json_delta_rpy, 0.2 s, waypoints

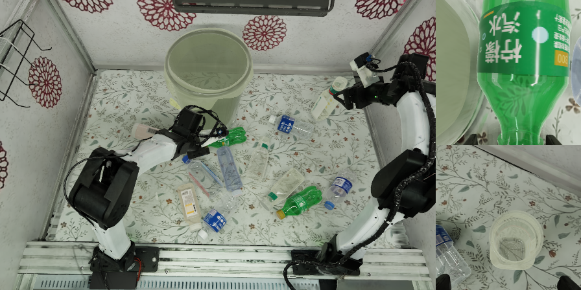R 504 -389 200, 61 34 -72, 49 -87 0, 82. L 388 80 35, 41 -36 -84, -90 -30 -31, 51. Camera -25 38 860, 44 -1 -90, 1 -100 2

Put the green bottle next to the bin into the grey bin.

{"right": {"position": {"x": -38.1, "y": 3.0, "z": 29.4}, "rotation": {"roll": -4.0, "pitch": -0.6, "yaw": 5.6}}, "left": {"position": {"x": -2.9, "y": -5.4, "z": -2.7}, "rotation": {"roll": -0.5, "pitch": -0.1, "yaw": -0.1}, "grip": 0.50}}
